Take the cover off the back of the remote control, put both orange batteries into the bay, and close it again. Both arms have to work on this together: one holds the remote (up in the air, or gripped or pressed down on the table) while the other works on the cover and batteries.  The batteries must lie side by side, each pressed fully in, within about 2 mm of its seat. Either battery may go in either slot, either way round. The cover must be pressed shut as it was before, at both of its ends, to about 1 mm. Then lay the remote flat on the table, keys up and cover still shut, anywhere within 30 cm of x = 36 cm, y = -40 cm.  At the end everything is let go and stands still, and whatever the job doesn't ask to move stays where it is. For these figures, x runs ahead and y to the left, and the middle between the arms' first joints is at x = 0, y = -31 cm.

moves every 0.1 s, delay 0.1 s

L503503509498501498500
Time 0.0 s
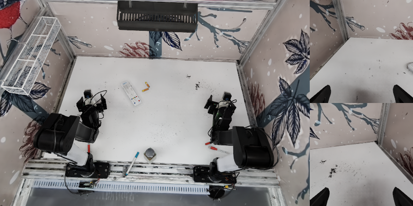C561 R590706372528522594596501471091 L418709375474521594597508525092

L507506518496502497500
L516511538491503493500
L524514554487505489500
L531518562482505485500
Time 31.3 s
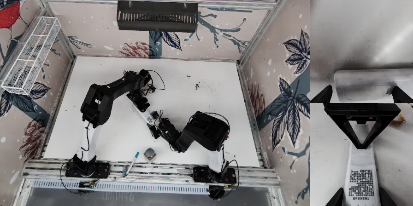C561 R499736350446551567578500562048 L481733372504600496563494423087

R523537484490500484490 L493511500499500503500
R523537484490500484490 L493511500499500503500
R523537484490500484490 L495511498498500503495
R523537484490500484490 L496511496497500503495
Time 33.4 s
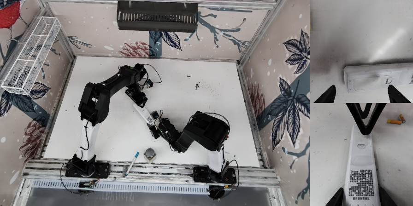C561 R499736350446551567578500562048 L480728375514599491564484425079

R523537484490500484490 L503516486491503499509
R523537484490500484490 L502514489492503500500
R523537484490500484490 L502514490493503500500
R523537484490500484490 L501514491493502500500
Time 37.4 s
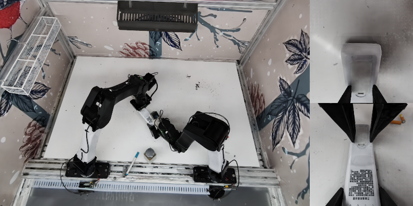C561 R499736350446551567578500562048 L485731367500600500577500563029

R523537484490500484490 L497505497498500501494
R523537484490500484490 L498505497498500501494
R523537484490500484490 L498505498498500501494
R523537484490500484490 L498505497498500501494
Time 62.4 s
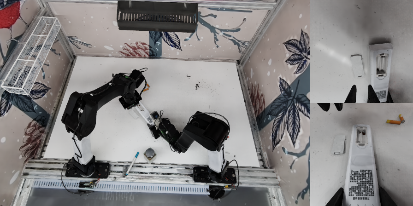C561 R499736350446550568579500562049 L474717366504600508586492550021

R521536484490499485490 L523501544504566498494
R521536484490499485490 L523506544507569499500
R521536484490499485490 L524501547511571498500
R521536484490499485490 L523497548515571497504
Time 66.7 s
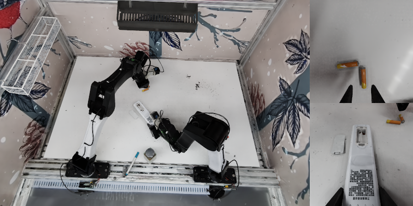C561 R499736350446550568579500562049 L490726404528595516540504408027

R521536484490499485490 L500510502498495501500
R521536484490499485490 L500509502498496501500
R521536484490499485490 L500507502499497501500
R521536484490499485490 L500507502499497501500
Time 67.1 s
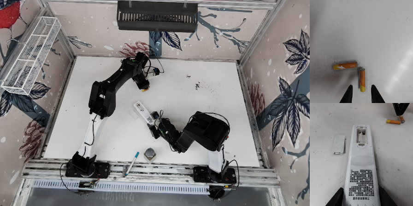C561 R499736350446550568579500562049 L490729404527595514543501410027

R521536484490499485490 L500506502
R521536484490499485490 L500505502
R521536484490499485490 L500508501499498501500
R521536484490499485490 L499511499498498502500
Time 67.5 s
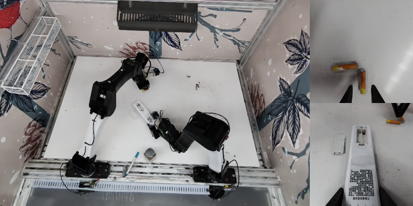C561 R499736350446550568579500562049 L490729404527595514543501410027

R521536484490499485490 L499511499498498502500
R521536484490499485490 L499511499498498502500
R521536484490499485490 L499510499498498502500
R521536484490499485490 L499508499
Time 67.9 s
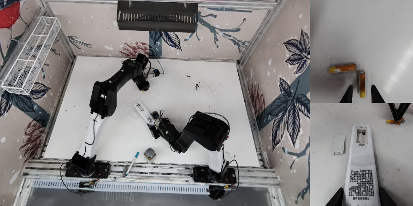C561 R499736350446550568579500562049 L490732404526596513543500410027

R521536484490499485490 L499509499
R521536484490499485490 L499510499498499502500
R521536484490499485490 L499509499
R521536484490499485490 L498511498497499502500
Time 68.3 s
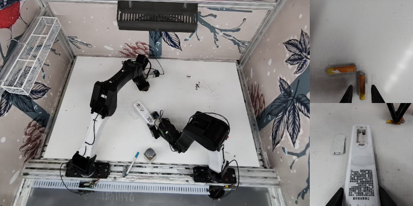C561 R499736350446550568579500562049 L490734404526596512544499410027

R521536484490499485490 L499510498498499502500
R521536484490499485490 L499506499
R521536484490499485490 L499506499
R521536484490499485490 L499508498498499502500
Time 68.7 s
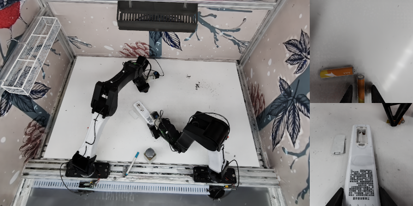C561 R499736350446550568579500562049 L489736403525596510544498410027

R521536484490499485490 L499508498498499502500
R521536484490499485490 L498511497497499502500
R521536484490499485490 L500500500500500500500
R521536484490499485490
R521536484490499485490
R521536484490499485490
R521536484490499485490 L500501500500500500494
R521536484490499485490 L500501500500500500494
R521536484490499485490 L500501500500500500488
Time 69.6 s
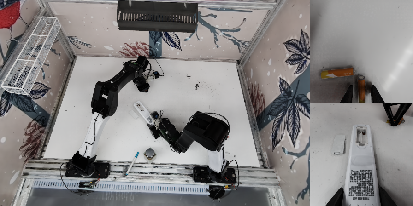C561 R499736350446550568579500562049 L489736403525596510544498410026

R521536484490499485490 L500501499499500500488
R521536484490499485490 L500501499499500500489
R521536484490499485490 L500501499499500500492
R521536484490499485490 L499501499499500500493
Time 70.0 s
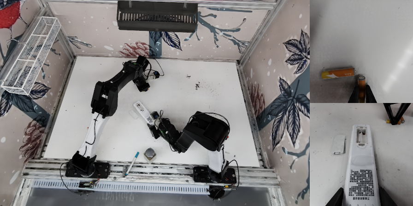C561 R499736350446550568579500562049 L490736404525596511544499410010

R521536484490499485490 L499501499499500500494
R521536484490499485490 L499501499499500500495
R521536484490499485490 L499501499499500500495
R521536484490499485490 L499491499499500500504
R521536484490499485490 L499481499
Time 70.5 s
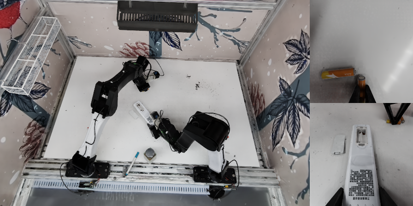C561 R499736350446550568579500562049 L490736404525596511544498410009

R521536484490499485490 L501462495498491502500
R521536484490499485490 L502447490496483503500
R521536484490499485490 L503457476492464505500
R521536484490499485490 L502472464489449508500
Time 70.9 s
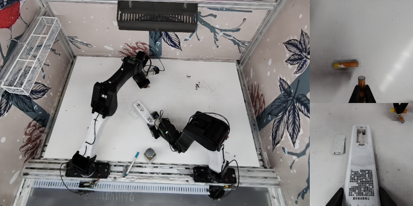C561 R499736350446550568579500562049 L490726404525596512552497414009

R521536484490499485490 L500487452489438509500
R521536484490499485490 L498484454493431509500
R521536484490499485490 L493477460501427508500
R521536484490499485490 L490472469508424507500
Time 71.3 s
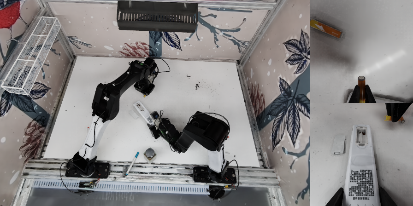C561 R499736350446550568579500562049 L491727388508600505588495453009

R521536484490499485490 L486475469513423505500
R521536484490499485490 L483478469517423505500
R521536484490499485490 L481485472519429503500
R521536484490499485490 L483490476521436502500
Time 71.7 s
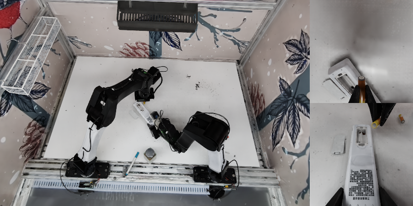C561 R499736350446550568579500562049 L488725375493599511598504520009

R521536484490499485490 L487494489518454501500
R521536484490499485490 L490496500514470500500
R521536484490499485490 L494496506511483500500
R521536484490499485490 L494498505509491501500
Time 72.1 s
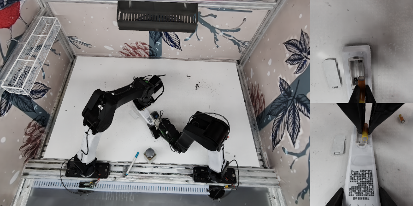C561 R499736350446550568579500562049 L486727370487598517582501558009

R521536484490499485490 L493497503507495502500
R521536484490499485490 L493496502506497503500
R521536484490499485490 L494492502505498503500
R521536484490499485490 L493491501505498503500
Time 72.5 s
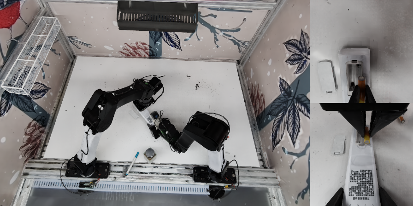C561 R499736350446550568579500562049 L486729371488597520579498561009

R521536484490499485490 L493491500504498503500
R521536484490499485490 L492491500504498504500
R521536484490499485490 L492490500504498504500
R521536484490499485490 L492490500504498504500
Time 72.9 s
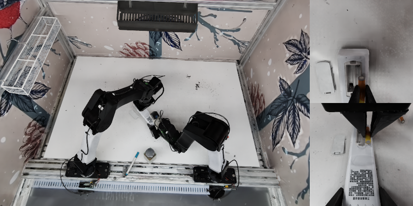C561 R499736350446550568579500562049 L486729371488597520579497562009

R521536484490499485490 L492490499504499503500
R521536484490499485490 L493491499503499503500
R521536484490499485490 L492491499503499504500
R521536484490499485490 L493490500503499503500
R521536484490499485490 L493489500503499503500
R521536484490499485490 L493490500503499503500
R521536484490499485490 L493490499503499503500
R521536484490499485490 L493490500503499503500
R521536484490499485490 L493490499503499503500
R521536484490499485490 L493490499503499503500
R521536484490499485490 L493490499503499503500
R521536484490499485490 L493490500503499503500
R521536484490499485490 L493490499503499503500
R521536484490499485490 L493490499503499503500
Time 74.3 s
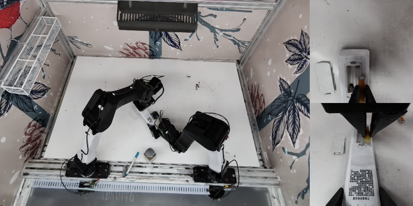C561 R499736350446550568579500562049 L486730371488597521579497562009

R521536484490499485490 L493490499503499503500
R521536484490499485490 L493490499503499503500
R521536484490499485490 L494490499503499503500
R521536484490499485490 L494490499503499503500
R521536484490499485490 L494490499503499503500
R521536484490499485490 L493493499502499503500
R521536484490499485490 L492496499501499503500
R521536484490499485490 L492496499501499503500
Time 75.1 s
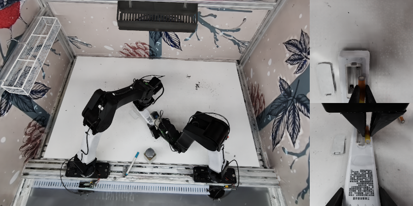C561 R499736350446550568579500562049 L486729371487597521578497562009

R521536484490499485490 L492499498501499504500
R521536484490499485490 L491502498500499504500
R521536484490499485490 L491502498500499504500
R521536484490499485490 L491505497499499505500
R521536484490499485490 L491508497499499505500
R521536484490499485490 L491507497499499505500
R521536484490499485490 L490510496498499506500
R521536484490499485490 L490513495497499506500
R521536484490499485490 L490513496497499506500
R521536484490499485490 L489514495497499506500
R521536484490499485490 L490513495497499506500
R521536484490499485490 L490513496497499506500
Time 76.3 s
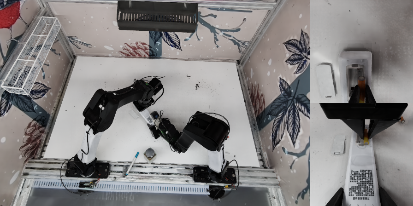C561 R499736350446550568579500562049 L485731371486597520578499562009

R521536484490499485490 L489516495497499507500
R521536484490499485490 L500500500500500500500
R521536484490499485490
R521536484490499485490
R521536484490499485490
R521536484490499485490 L500492500
R521536484490499485490 L500482500
R521536484490499485490 L499475500
R521536484490499485490 L497469500502500501500
R521536484490499485490 L495478499
R521536484490499485490 L494486498503499501500
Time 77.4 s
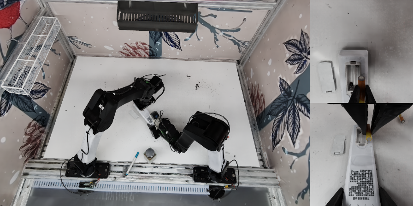C561 R499736350446550568579500562049 L486728371486597520578499562009

R521536484490499485490 L495492499504499501500
R521536484490499485490 L495496499504499501500
R521536484490499485490 L495497500504499501500
R521536484490499485490 L496495501505499501500
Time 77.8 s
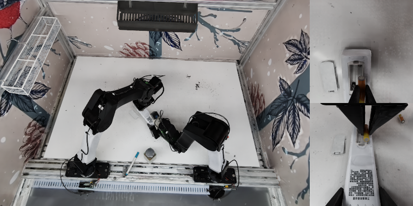C561 R499736350446550568579500562049 L485729371486597520578499562009

R521536484490499485490 L496492502505499501500
R521536484490499485490 L496491502505499501500
R521536484490499485490 L497489502504499501500
R521536484490499485490 L496488502504499502500
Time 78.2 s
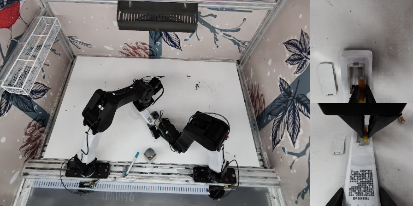C561 R499736350446550568579500562049 L485730371486597520578498562009

R521536484490499485490 L496488501504499502500
R521536484490499485490 L496488501504499502500
R521536484490499485490 L496488501504499501500
R521536484490499485490 L496488501504499501500
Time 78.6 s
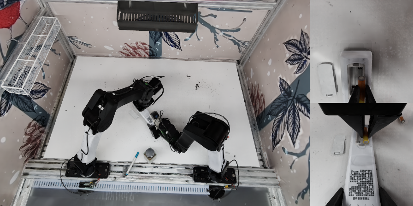C561 R499736350446550568579500562049 L485730371486597521578498562009

R521536484490499485490 L497488501504499501500
R521536484490499485490 L496488500503499502500
R521536484490499485490 L496488500503499502500
R521536484490499485490 L496488500503499502500
R521536484490499485490 L496488500503500502500
R521536484490499485490 L496488500503500502500
R521536484490499485490 L497489500503500501500
R521536484490499485490 L497490500
R521536484490499485490 L497491500
